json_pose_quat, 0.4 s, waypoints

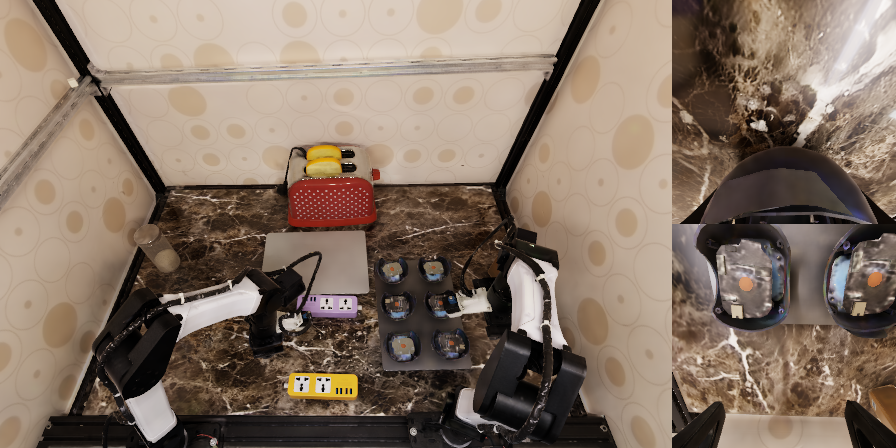R 203 -405 120, -1 0 -100, 100 -2 -1, 86. L 212 122 22, -5 18 -98, -97 -25 1, 71. Camera -110 -72 903, 61 0 -79, -4 -100 -3
{"right": {"position": [0.203, -0.405, 0.120], "rotation": [0.002, -0.715, -0.699, 0.002], "gripper": 0.086}, "left": {"position": [0.212, 0.122, 0.022], "rotation": [0.053, -0.788, 0.608, 0.075], "gripper": 0.071}}

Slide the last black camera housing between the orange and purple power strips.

{"right": {"rotation": [0.002, -0.714, -0.700, 0.003], "gripper": 0.087}, "left": {"position": [0.211, 0.103, 0.024], "rotation": [0.054, -0.788, 0.608, 0.075], "gripper": 0.066}}
